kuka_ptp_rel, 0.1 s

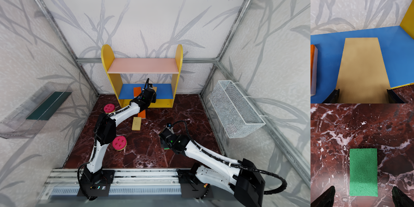R joints 48 66 40 -42 19 38, 205 -156 93, 47 5 -88, 11 -99 0, 87. L joints -37 131 112 -11 -24 -14, 555 -27 183, 87 -16 -46, -17 -99 1, 53. Camera -50 -59 799, 64 0 -77, 0 -100 0

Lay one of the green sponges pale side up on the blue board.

R: PTP_REL {A1 -1.03, A2 2.13, A3 -1.88, A4 5.27, A5 -0.46, A6 -1.41}
R: GRIP(87.7)
L: PTP_REL {A1 0.04, A2 2.60, A3 3.56, A4 -0.54, A5 0.14, A6 0.24}
L: GRIP(38.0)
